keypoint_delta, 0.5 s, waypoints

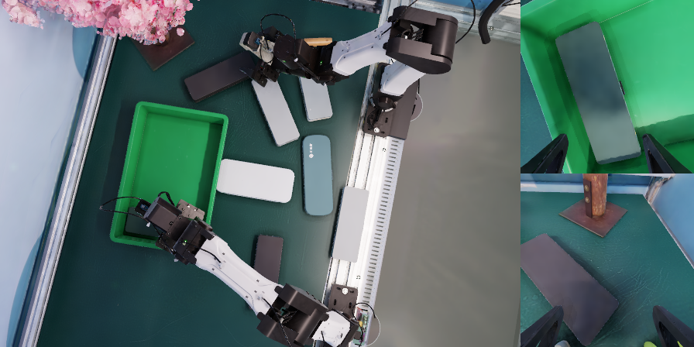R -26 1115 437, -76 53 38, 39 -10 91, 92. L -216 1109 -11, -38 92 7, 46 12 88, 75. Camera 1191, 0 99 11, 100 0 0

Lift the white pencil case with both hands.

R503484480512515471493524479 L559497488538479550469490593
